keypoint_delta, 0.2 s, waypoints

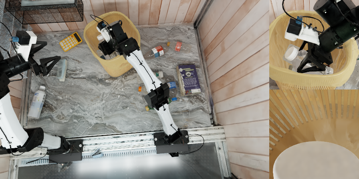R -158 839 478, -60 69 40, 68 18 71, 68. L -308 587 305, 68 39 62, 69 -6 -73, 80. Camera 1075, 0 97 26, 100 0 0

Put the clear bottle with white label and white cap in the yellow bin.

R500500500486497485514503515 L500500500503500497497500503
